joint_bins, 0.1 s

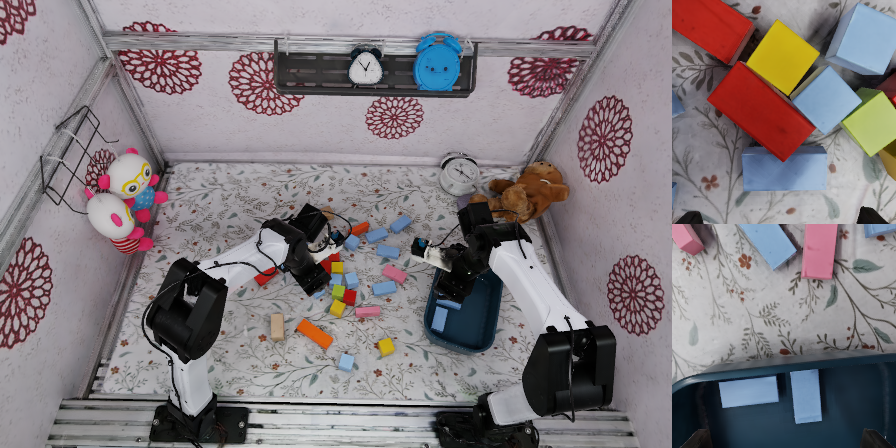R joints 8 87 70 -64 -12 -55, 287 -226 138, 14 22 -97, 90 -43 3, 74. L joints -32 108 78 -47 5 19, 330 83 71, 16 -19 -97, -78 -62 0, 75. Camera -146 18 981, 57 1 -82, 2 -100 1

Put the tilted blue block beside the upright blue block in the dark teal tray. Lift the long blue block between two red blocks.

129 137 135 131 129 133 213 128 128 128 128 128 128 216
